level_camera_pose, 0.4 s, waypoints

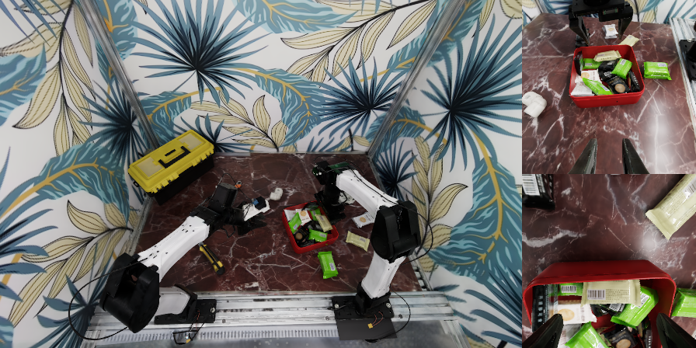R 284 790 430, 13 99 -7, 29 -11 -95, 85. L 19 722 361, 83 55 14, 18 -2 -98, 22. Camera 895, 2 78 62, 100 -2 0
R571697357513599493529489405085 L505680340583555514518498402022

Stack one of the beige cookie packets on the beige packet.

R570712356514599492529488405086 L505681340583554514518498402022
